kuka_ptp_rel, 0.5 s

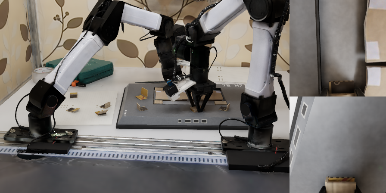R joints 41 89 52 -52 1 -78, 187 -141 47, 1 -1 -100, 87 49 0, 26. L joints -42 140 123 -61 14 42, 367 -72 40, -1 -30 -95, -100 -8 3, 28. Camera -973 -93 534, 93 10 -37, 10 -99 0

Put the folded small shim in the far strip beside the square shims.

R: PTP_REL {A1 -5.39, A2 -1.27, A3 3.90, A4 -2.24, A5 -0.37, A6 3.86}
R: GRIP(24.3)
L: PTP_REL {A1 2.56, A2 -9.03, A3 -8.88, A4 0.30, A5 -1.45, A6 2.52}
L: GRIP(48.1)
